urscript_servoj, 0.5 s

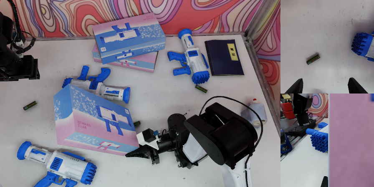R joints 30 129 34 77 -74 -12, 214 3 45, -25 96 -9, 97 24 -9, 2. L joints 3 119 112 -71 1 0, 446 335 157, 20 1 -98, 8 -100 0, 65. Camera 20 -17 795, 49 -3 -87, -3 -100 2
servoj([0.5297, 2.2582, 0.5905, 1.3499, -1.2926, -0.2127]) # right
rq_move(250) # right
servoj([0.0599, 2.0717, 1.9577, -1.2465, 0.0102, 0.0004]) # left
rq_move(77) # left

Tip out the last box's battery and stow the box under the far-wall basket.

servoj([0.5363, 1.6855, 0.6558, 0.3703, -1.0060, -0.5402]) # right
rq_move(255) # right
rq_move(76) # left
